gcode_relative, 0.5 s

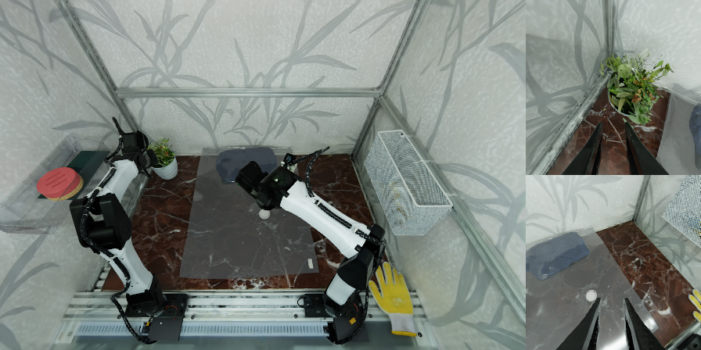R 300 -144 303, 67 -37 -65, -46 -89 2, 30. L 515 443 207, 65 35 -68, 51 -86 4, 29. Camera -129 -69 883, 64 1 -77, 0 -100 -1

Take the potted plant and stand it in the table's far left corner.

T1 G91 G1 X0.0 Y0.0 Z0.0 A0.0 B0.0 C0.0 S30.5
T2 G91 G1 X1.5 Y-1.1 Z-1.5 A-0.2 B0.2 C-0.4 S30.0
